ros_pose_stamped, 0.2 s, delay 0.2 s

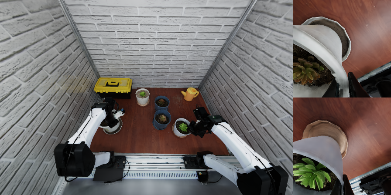R 178 -267 120, 9 8 -99, -66 -74 -12, 5. L 226 310 137, 3 5 -100, -67 -74 -6, 12. Camera -52 65 802, 63 -1 -78, 0 -100 1
right_pose: {position: {x: 0.1785, y: -0.2671, z: 0.1199}, orientation: {x: -0.932, y: 0.357, z: -0.028, w: 0.055}}
right_gripper: {position: 0.0045}
left_pose: {position: {x: 0.2256, y: 0.3099, z: 0.1367}, orientation: {x: -0.933, y: 0.360, z: -0.006, w: 0.029}}
left_gripper: {position: 0.0119}

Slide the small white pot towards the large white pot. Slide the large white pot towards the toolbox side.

right_pose: {position: {x: 0.1158, y: -0.1984, z: 0.1174}, orientation: {x: -0.922, y: 0.383, z: -0.019, w: 0.058}}
right_gripper: {position: 0.0000}
left_pose: {position: {x: 0.2465, y: 0.3836, z: 0.1388}, orientation: {x: -0.921, y: 0.385, z: -0.021, w: 0.049}}
left_gripper: {position: 0.0000}
